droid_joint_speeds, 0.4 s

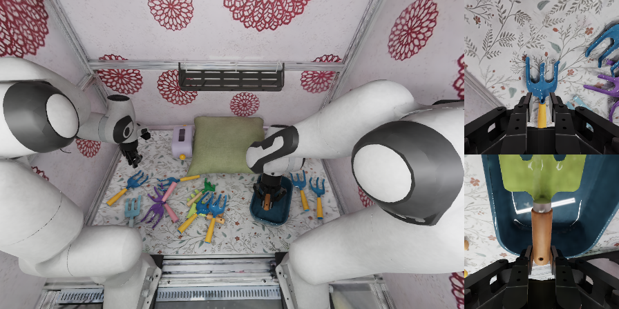R joints 21 -11 -3 -164 13 128 -24, 225 -195 112, -44 6 -90, -23 -97 5, 21. L joints 0 3 8 -143 16 139 -14, 426 401 129, -14 17 -97, -58 -81 -5, 23. Camera -129 -35 868, 63 -2 -78, -2 -100 1

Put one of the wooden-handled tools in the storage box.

[0.00, 0.00, 0.00, 0.00, 0.00, 0.00, 0.00, 1.00, 0.00, 0.00, 0.00, 0.00, 0.00, 0.00, 0.00, 0.74]
